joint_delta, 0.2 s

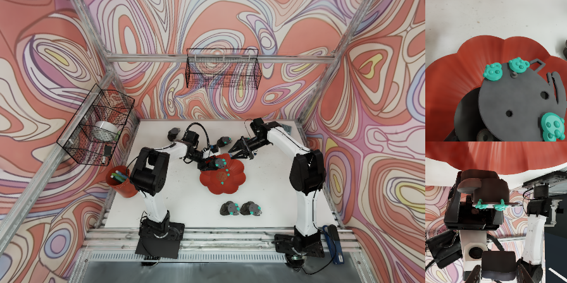R joints 24 124 107 -69 -66 95, 330 12 191, -34 85 -40, -93 -37 1, 30. L joints -13 103 61 -29 52 60, 324 92 97, 2 -82 -58, -99 -9 9, 56. Camera -143 55 895, 61 7 -79, 10 -99 0

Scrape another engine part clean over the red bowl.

R500500500500500500470 L504475496498539509460
